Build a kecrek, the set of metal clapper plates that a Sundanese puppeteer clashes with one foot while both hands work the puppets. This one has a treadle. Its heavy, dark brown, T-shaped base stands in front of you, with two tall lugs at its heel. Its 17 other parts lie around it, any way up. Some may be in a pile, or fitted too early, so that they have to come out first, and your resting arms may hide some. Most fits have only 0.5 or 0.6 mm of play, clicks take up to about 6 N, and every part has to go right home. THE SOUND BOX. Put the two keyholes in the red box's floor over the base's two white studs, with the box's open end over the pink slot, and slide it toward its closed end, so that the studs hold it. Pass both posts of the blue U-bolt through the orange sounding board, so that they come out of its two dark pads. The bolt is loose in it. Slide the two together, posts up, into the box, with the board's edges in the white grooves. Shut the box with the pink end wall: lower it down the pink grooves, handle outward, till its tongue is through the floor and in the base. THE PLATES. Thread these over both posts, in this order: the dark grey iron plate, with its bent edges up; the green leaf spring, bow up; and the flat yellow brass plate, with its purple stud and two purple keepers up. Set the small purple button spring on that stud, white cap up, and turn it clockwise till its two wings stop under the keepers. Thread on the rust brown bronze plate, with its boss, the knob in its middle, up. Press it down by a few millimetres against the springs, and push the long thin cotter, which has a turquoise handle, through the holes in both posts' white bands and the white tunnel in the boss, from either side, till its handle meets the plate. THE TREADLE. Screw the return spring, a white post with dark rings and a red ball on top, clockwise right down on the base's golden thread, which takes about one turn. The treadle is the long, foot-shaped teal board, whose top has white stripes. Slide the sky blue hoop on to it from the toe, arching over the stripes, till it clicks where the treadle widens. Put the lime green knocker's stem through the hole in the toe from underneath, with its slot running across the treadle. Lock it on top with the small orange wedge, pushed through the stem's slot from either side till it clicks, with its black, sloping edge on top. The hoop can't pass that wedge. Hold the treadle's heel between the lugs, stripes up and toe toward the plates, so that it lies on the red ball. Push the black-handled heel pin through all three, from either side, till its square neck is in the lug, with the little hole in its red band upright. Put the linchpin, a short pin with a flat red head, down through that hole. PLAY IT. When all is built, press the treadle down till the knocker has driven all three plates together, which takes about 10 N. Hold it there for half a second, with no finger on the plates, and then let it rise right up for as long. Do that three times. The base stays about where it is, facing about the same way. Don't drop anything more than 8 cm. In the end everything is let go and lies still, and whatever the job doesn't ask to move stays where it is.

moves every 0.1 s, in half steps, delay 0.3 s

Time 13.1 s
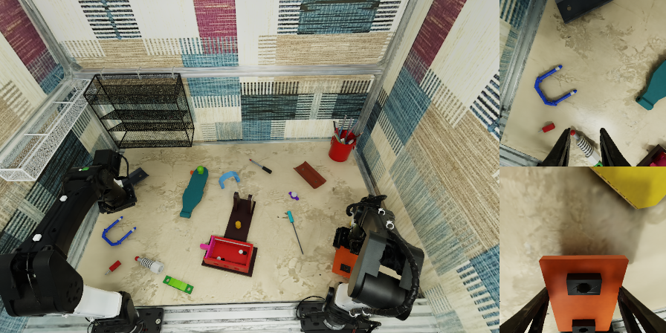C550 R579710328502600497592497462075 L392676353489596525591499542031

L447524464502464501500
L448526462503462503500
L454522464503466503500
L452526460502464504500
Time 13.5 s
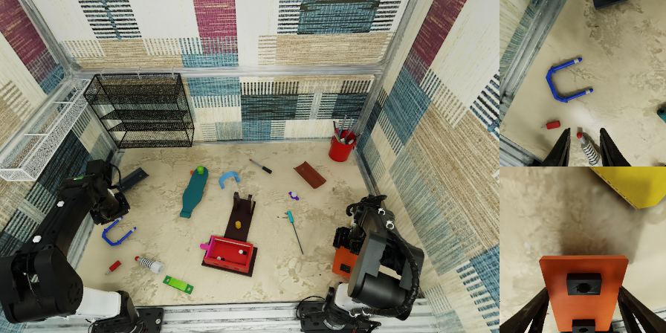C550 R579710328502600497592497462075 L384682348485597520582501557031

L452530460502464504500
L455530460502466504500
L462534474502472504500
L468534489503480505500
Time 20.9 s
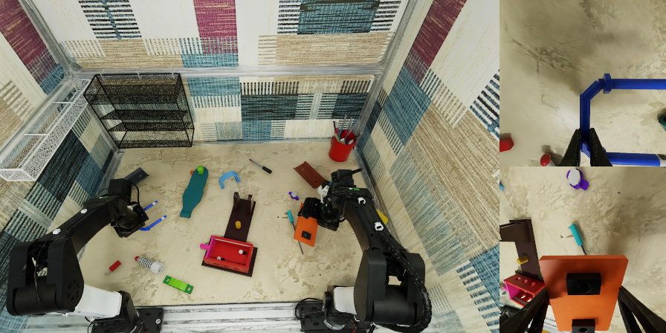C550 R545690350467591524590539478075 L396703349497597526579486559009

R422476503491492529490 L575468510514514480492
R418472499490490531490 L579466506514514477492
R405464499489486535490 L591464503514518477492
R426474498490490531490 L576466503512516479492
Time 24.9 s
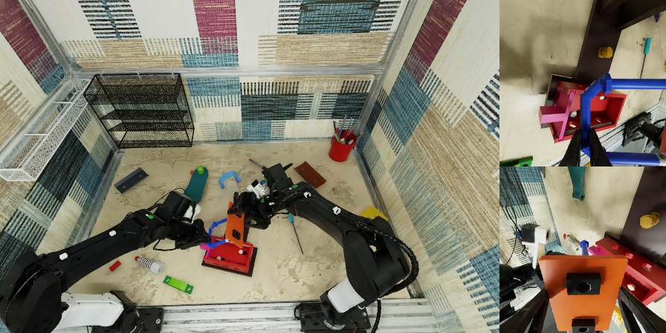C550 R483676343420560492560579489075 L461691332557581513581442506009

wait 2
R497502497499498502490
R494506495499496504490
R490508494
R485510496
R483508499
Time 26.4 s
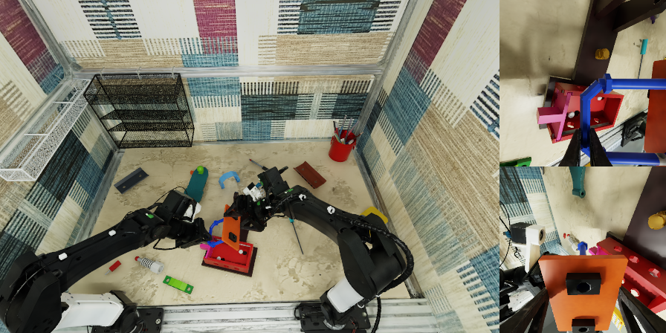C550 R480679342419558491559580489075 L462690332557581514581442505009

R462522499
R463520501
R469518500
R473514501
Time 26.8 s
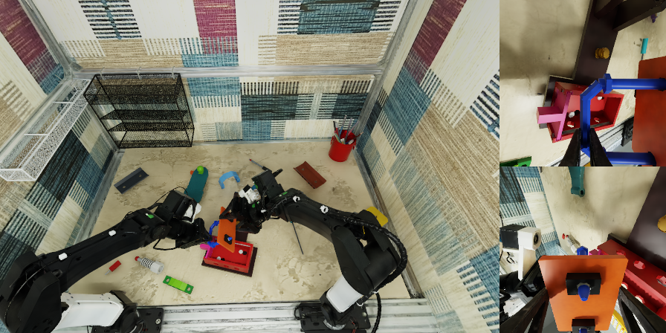C550 R476682342420559490560580489075 L462690332557581514581442505009

R482508500
R483508502
R482508500
R479510501
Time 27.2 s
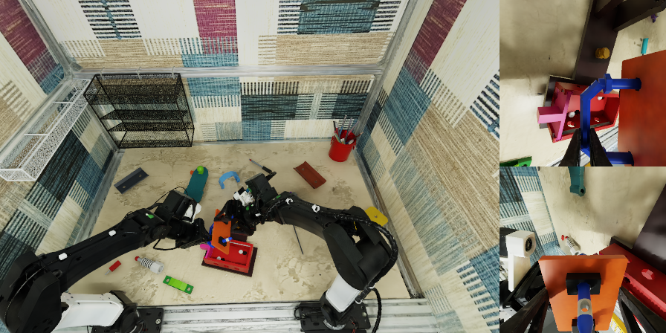C550 R471685341420559490559580489075 L462690332557581514581442505009

R479512501
R483508499
R487506500
R493504499
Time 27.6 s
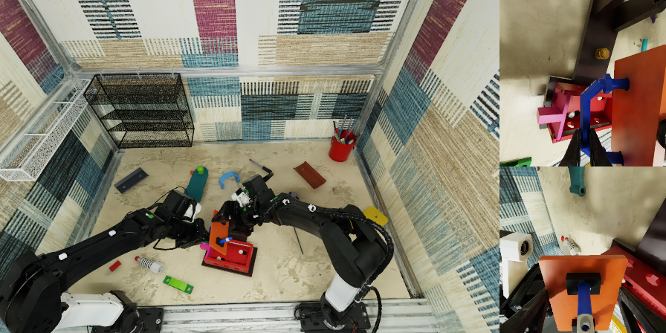C550 R469686341420559491559580490075 L462690332557581514581442505009

R493502499
R493502499
R493502499
R496502499
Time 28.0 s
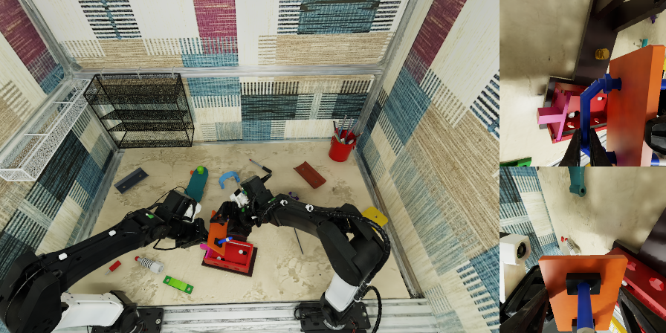C550 R468687341420559491559580490075 L462690332557581514581442505009

R497500500
hold
hold
R498498499499500502514
R500498500499500502508
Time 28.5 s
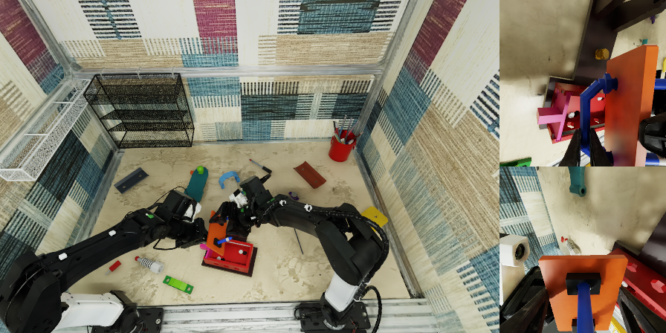C550 R468687341419559491559580490075 L462690333557581514581442505009

R500498500499500502507
hold
R502502504
R503502503
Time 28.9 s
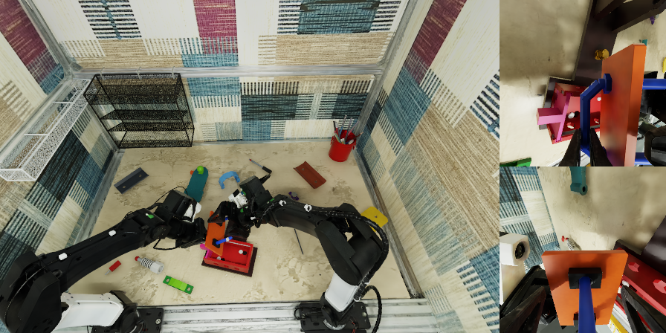C550 R467687341419558490559580490085 L462690333557581514581442505010

R503502503
R528486507
R554470511501502498500
R562464507
R568446500
R570438485506496499500
R575434479503494500500
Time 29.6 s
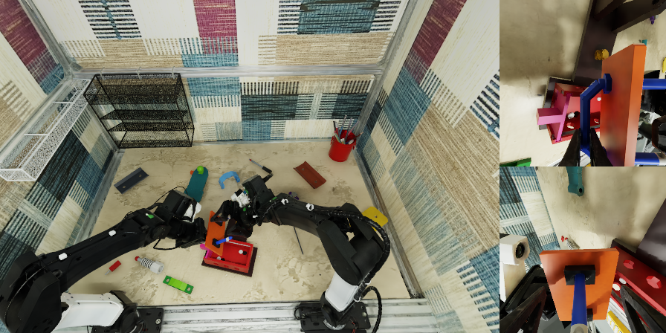C550 R471686342419558490559580487084 L462690333557581514581442505010

R555448481503494500500
R554446480 L501494514508494499492
R556440474503496500500 L503486531516490500492
R564428470 L504480545524484499492
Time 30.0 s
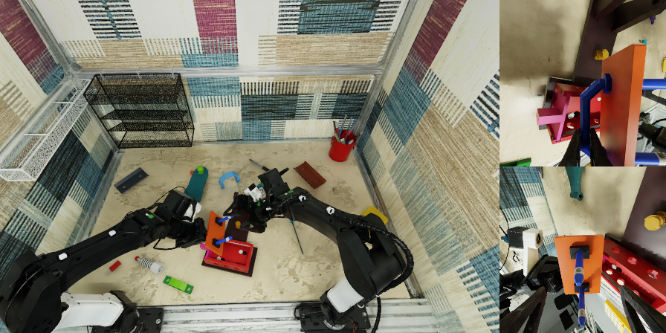C550 R482679343419558493559580486084 L462690333557581514581442505010

R562410482509506495460 L508468559533480498492
R553404490510512485460 L512458567539476496492
R536426491507510485462 L509460557534478494492
R521434509503516481481 L508460559533476491492
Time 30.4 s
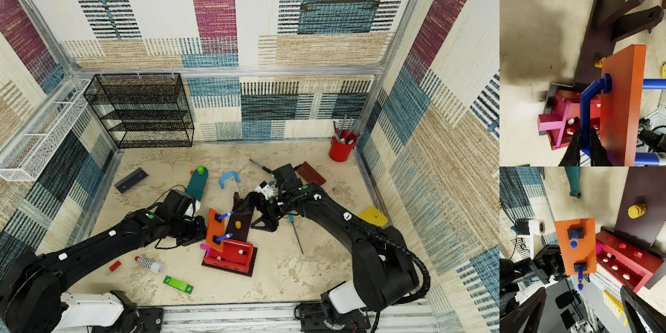C550 R490672341420559493559579485074 L462690336556580521581442506010

R509444523497524479490 L507464560532474490492
R503442534497528479500 L507468558529474490492
R495440543494532479500 L509474557527470489492
R494444547488536480500 L510482560527466486492
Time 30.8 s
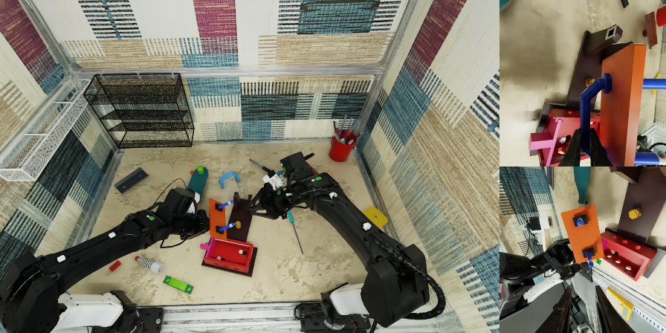C550 R494659343422563501562577485027 L464686344554576537580440505010

R498458540488534483500 L507490550522468487492
R502462538483536483500 L509500555518464484492
R507466535477540481500 L511500559519460480492
R508466538472542477500 L523486560525458474491
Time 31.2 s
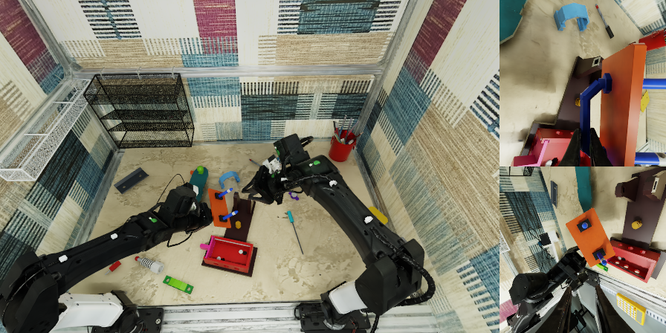C550 R491649350427568511564573477027 L466682351552568552576436507010

R513476531466542475500 L529472556530458470492
R521494515463540472500 L540440546536464470492
R527510505462536471500 L545418537539470472492
R529516493465530473500 L538414529538474477492
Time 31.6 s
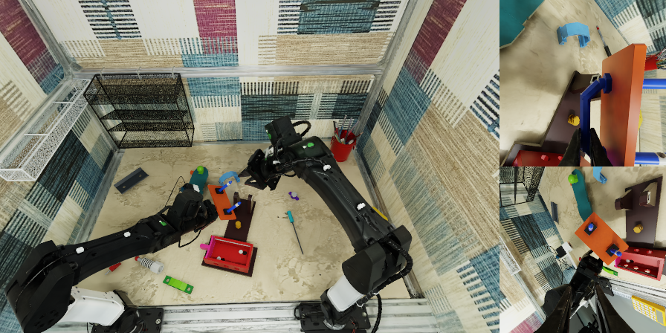C550 R489642358434573516564566460027 L469684357547560564570430514010

R529530487465530471500 L521430528528478482492
R527540483462530468500 L505446528522482487492
R519550480467524470500 L496464523513486490492
R517550480475516477500 L496476517511490493492
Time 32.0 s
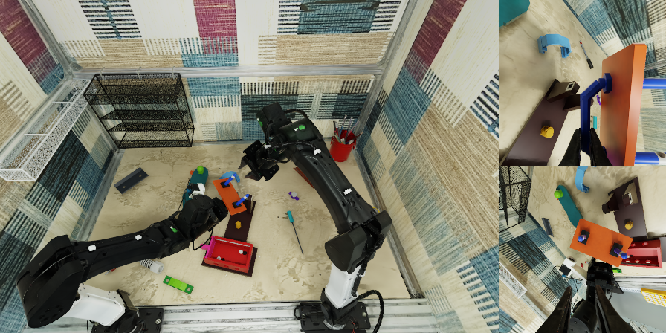C550 R490641362444582514562552441027 L477677359546546576562422510010

R515544479484512482500 L497478516509492495492
R513536482489508485500 L498478514509494495492
R510528488492506488500 L501482511507494495492
R508518491496504492500 L501488508505496497492
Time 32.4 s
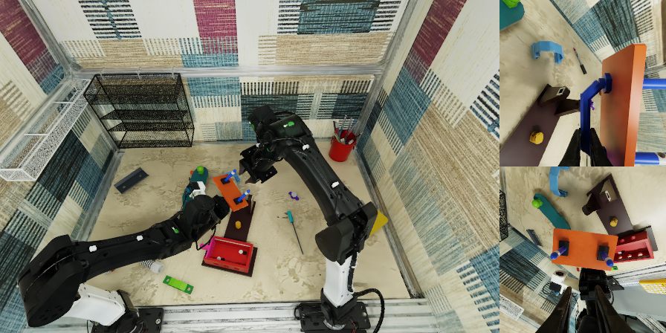C550 R490646361453588507560538430027 L477674361544542579559420509010

R508516494496504492500 L502492504
R506518492498504490500
R506516492498504490500
R506516492499504492500
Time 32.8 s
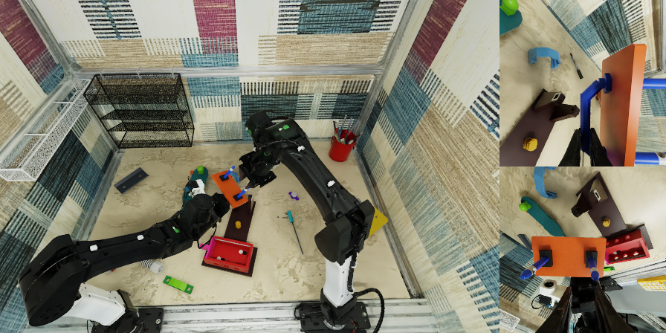C550 R491652359456590503560531426027 L477672363543538582557418508010

R511510493499502492500
R512504495501502493500
R512498495501502493500
R512498495499502494500
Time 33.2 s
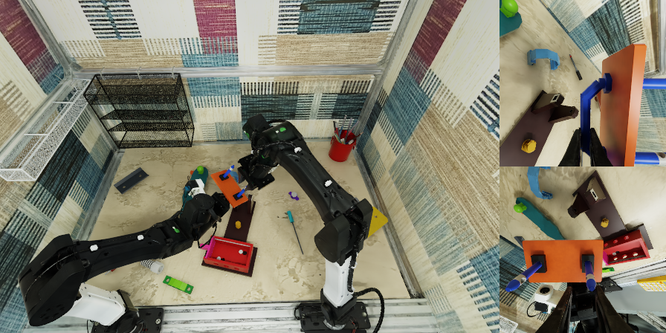C550 R490655359458591501559529425027 L477671363542537582557418508010

R511498493499502494500
R511498493
R508498494
R505496494
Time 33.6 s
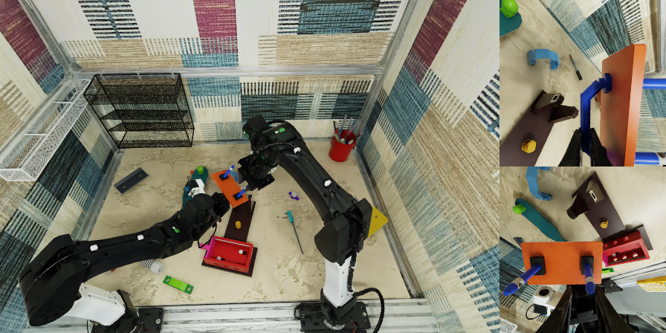C550 R490655359458591502559529425027 L477671363542537582557418508010

R504494495
R503494497
R501494498
R500492500
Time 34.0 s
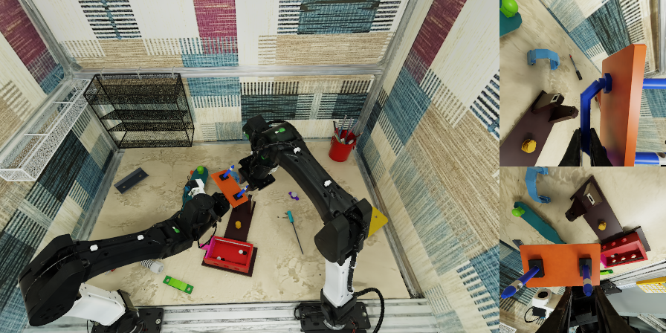C550 R491655359460592502559527424027 L477671363542537582557418508010

R500492500
R500492500
R500492500
R500494500
R499494502
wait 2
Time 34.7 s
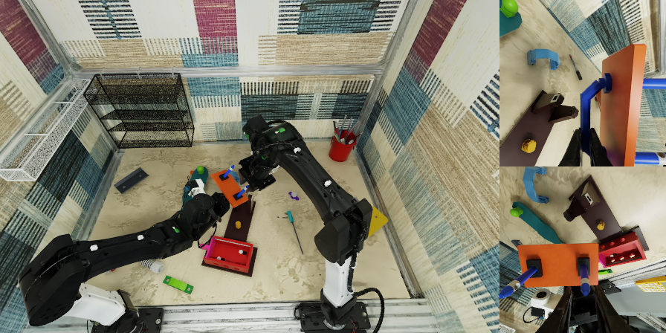C550 R491655358460592502560527424027 L477671363542537582557418508010

hold
hold
hold
hold
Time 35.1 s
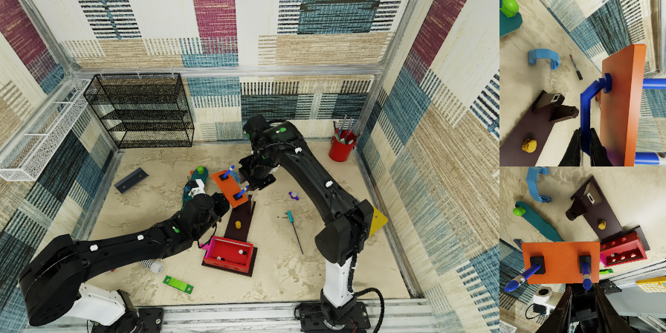C550 R491654359460592502559528425027 L477672363542538582557418508010

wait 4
R500510497500498500500
R498516496
R493532496
R488536498
R483534502
R482526503
R483520504
R487518503
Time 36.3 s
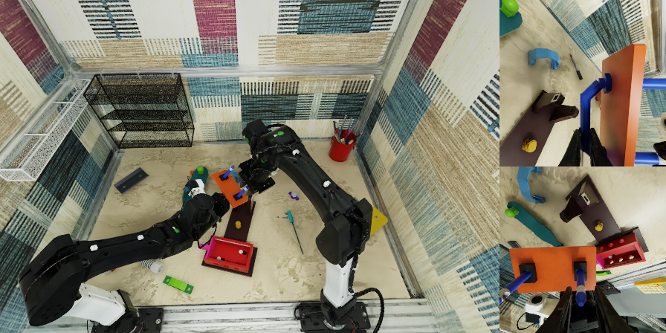C550 R491658358461592501560526424027 L477672363542538582557418508010

R490518502
R492518501
R490518499
R491516498
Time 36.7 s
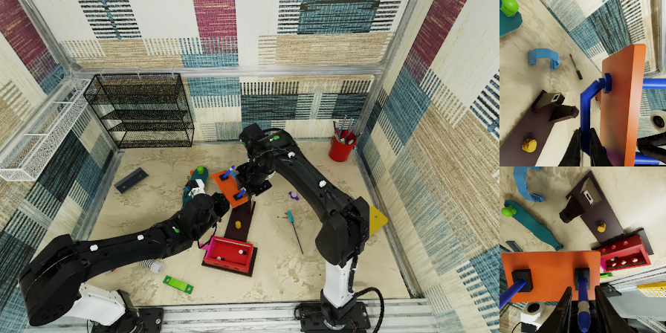C550 R489662358460592501560527425027 L477672363542538582557418508010

R493510499
R497504500
hold
R500504497
